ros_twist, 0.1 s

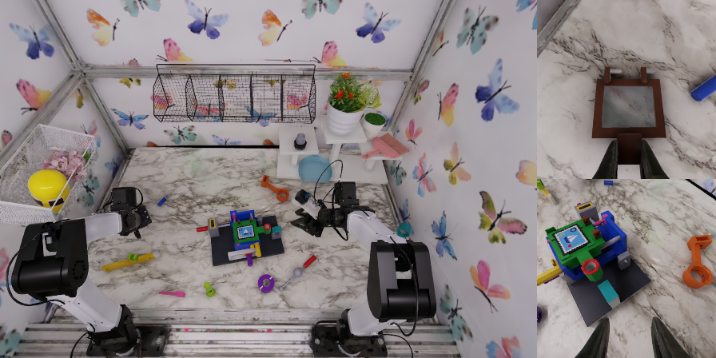R 329 -175 130, 33 75 -58, 91 -41 -1, 37. L 369 386 42, 50 27 -82, 50 -86 2, 21. Camera -125 -75 881, 63 -1 -77, 0 -100 1

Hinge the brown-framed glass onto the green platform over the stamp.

right_twist: {linear: {x: 0.005, y: 0.001, z: 0.003}, angular: {x: 0.00, y: 0.00, z: 0.00}}
right_gripper: {position: 0.037}
left_twist: {linear: {x: 0.024, y: -0.091, z: 0.021}, angular: {x: -0.08, y: 0.13, z: -0.05}}
left_gripper: {position: 0.000}
